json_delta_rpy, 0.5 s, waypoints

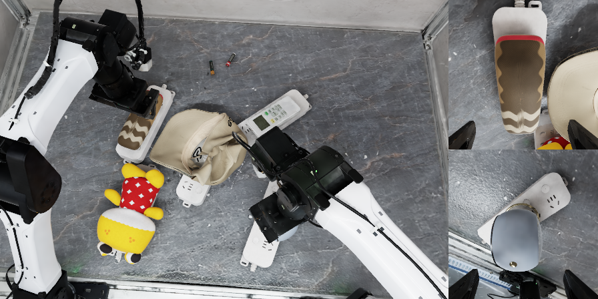R 186 -155 160, -2 -1 -100, 56 -83 0, 88. L 415 187 111, -3 -10 -99, -31 -94 10, 94. Camera 60 -44 841, 34 2 -94, 6 -100 0

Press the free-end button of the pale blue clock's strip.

{"right": {"position": {"x": 2.9, "y": 0.7, "z": -66.2}, "rotation": {"roll": 0.3, "pitch": -0.6, "yaw": 2.8}}, "left": {"rotation": {"roll": -0.1, "pitch": -0.1, "yaw": 0.0}}}
